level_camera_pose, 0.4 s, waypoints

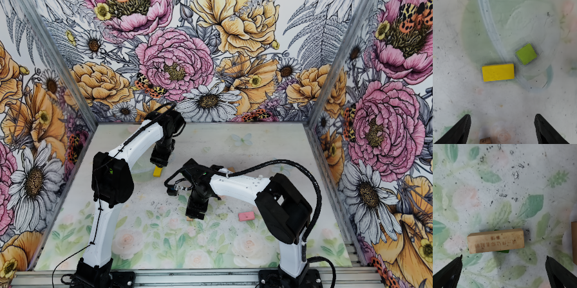R -81 817 390, -32 95 8, 13 -4 99, 93. L -221 776 577, -23 96 13, 18 -9 98, 72. Camera 884, 0 76 65, 100 0 0
R480704348468595508513496599093 L445694394477596513518491598072

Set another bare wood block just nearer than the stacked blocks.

R477706346470595503503498600093 L441699393473596503510500599073
